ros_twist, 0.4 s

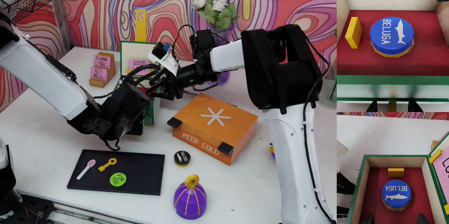R 392 88 103, -9 90 -43, 99 11 1, 44. L 319 128 42, 82 11 -55, 14 -99 0, 29. Camera -243 -130 566, 74 20 -64, 26 -97 0

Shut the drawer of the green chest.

right_twist: {linear: {x: 0.000, y: 0.000, z: 0.000}, angular: {x: 0.00, y: 0.00, z: 0.00}}
right_gripper: {position: 0.045}
left_twist: {linear: {x: 0.016, y: -0.001, z: -0.008}, angular: {x: 0.00, y: 0.00, z: -0.02}}
left_gripper: {position: 0.030}
